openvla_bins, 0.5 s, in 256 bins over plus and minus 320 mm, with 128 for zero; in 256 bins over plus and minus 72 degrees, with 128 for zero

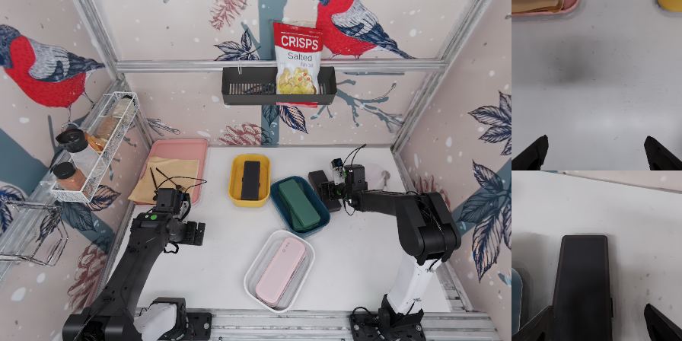R 303 60 1017, -16 -12 98, 97 -19 13, 87. L -221 204 812, 5 32 95, 99 7 -8, 92. Camera 881, -1 -64 -77

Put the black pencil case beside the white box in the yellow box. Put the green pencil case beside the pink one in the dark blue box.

121 130 127 128 130 129 237 128 128 128 128 128 128 254
